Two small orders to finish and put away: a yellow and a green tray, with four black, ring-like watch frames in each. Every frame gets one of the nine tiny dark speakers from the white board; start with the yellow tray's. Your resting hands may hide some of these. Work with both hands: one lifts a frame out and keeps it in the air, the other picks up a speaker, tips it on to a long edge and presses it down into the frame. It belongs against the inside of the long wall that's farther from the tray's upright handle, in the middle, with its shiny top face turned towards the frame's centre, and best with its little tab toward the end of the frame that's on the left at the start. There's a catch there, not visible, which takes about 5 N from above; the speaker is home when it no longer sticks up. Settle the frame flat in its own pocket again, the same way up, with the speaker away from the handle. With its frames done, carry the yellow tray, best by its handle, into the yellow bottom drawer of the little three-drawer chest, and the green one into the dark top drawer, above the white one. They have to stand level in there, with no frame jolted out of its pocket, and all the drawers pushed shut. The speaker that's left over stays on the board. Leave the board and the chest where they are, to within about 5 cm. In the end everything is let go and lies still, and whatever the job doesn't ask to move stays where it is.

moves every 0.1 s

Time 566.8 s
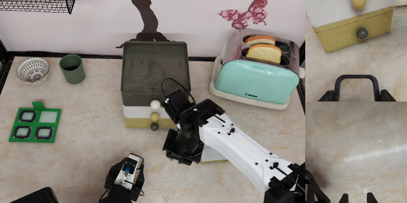C558 R521692325485599498595513473023 L490704325527532591594512468049

R511496514515496498500 L474504511494500502490
R511495517516496498500 L475504509494501502490
R512497518517495498500 L472506510493501502490
R516498518518495497500 L465506513492499502490
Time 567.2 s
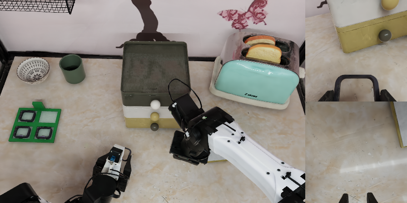C558 R526692327489599510597513478023 L480703331523534591596510472049

R511496516514496498500 L473506510493499502490
R510495519515496498500 L476506508493501502490
R511496519517495498500 L473508509492501502490
R516498518518495497500 L466506512492500501490
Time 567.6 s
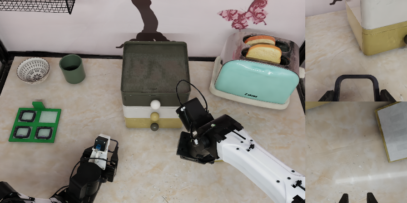C558 R531693330492597522598512484023 L470702337519536591597508477049

R511495516515496498500 L474506508493500501490
R509493520517495498500 L477507507493501501490
R509494522518495498500 L475507509492501500490
R514496521519495497500 L469504514492500500490
